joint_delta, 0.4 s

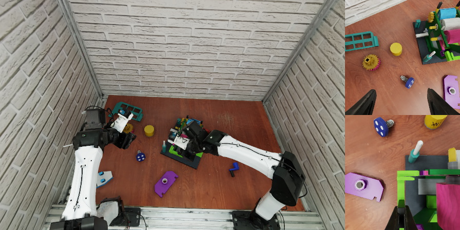R joints 50 98 76 -39 -8 -16, 259 33 141, 19 45 -87, 92 -38 0, 9. L joints 10 64 65 -56 27 33, 286 275 251, 58 -36 -73, -53 -85 0, 72. Camera -111 93 905, 61 -2 -79, 2 -100 4

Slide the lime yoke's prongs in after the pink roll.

R478510513496492481491 L500500500500500500501
